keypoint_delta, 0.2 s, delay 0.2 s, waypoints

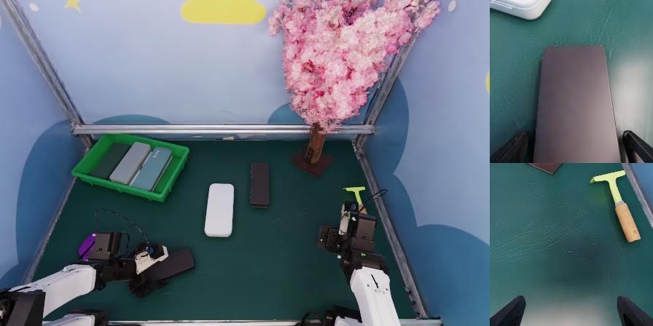R 298 791 388, 13 75 65, 98 0 -19, 92. L -243 874 315, 65 70 29, 39 1 -92, 92. Camera 891, 1 76 65, 100 -2 0

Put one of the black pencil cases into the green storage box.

R501500499498500500498501500 L500506498498499503502500495
